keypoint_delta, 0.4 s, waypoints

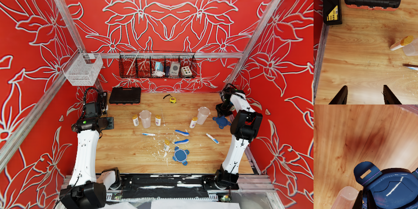R 469 780 545, 0 100 3, 35 3 -94, 8. L -289 644 400, -6 83 55, 100 1 10, 51. Camera 873, 0 76 65, 100 0 0

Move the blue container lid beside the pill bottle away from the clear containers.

R502568505501501487497499499 L500500500504500501496500500
